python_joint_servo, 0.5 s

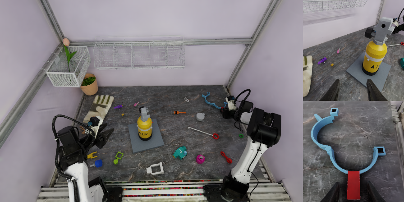R joints -25 125 70 10 -26 -23, 499 -462 18, 76 12 -64, 14 -99 -1, 45. L joints 28 43 31 -23 59 31, 254 268 230, 75 -59 -30, -61 -79 0, 41. Camera -110 67 878, 63 -2 -77, -2 -100 0
right.servo_j([-0.444, 2.189, 1.226, 0.176, -0.462, -0.397])
right.gripper.move(0.045)
left.servo_j([0.480, 0.756, 0.548, -0.400, 1.028, 0.535])
left.gripper.move(0.041)

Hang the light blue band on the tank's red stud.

right.servo_j([-0.444, 2.189, 1.228, 0.178, -0.462, -0.395])
right.gripper.move(0.001)
left.gripper.move(0.040)
